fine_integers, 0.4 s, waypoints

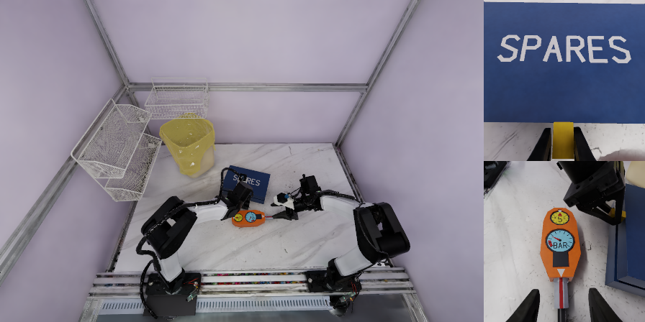R 258 -100 90, 3 85 -53, 100 1 6, 45. L 350 43 63, 66 -20 -72, -29 -96 0, 16. Camera -128 64 901, 64 -2 -77, -2 -100 2
25816,-10033,8966,-15914,-16495,-9398,4458,35017,4268,6274,27890,-4060,11233,1598

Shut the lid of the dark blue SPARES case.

25810,-10022,8973,-15908,-16485,-9383,4448,35069,4225,5914,28053,-3926,11288,1288
